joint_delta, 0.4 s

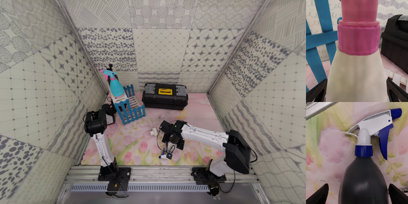R joints 54 95 66 -62 0 -104, 167 -78 68, -3 -2 -100, 39 92 -3, 93. L joints 16 133 64 63 41 4, 552 349 85, 90 -43 -7, -43 -90 1, 92. Camera -46 61 801, 64 0 -77, 0 -100 0

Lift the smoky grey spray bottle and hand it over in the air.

R498533454589498498501 L500500500500500500501
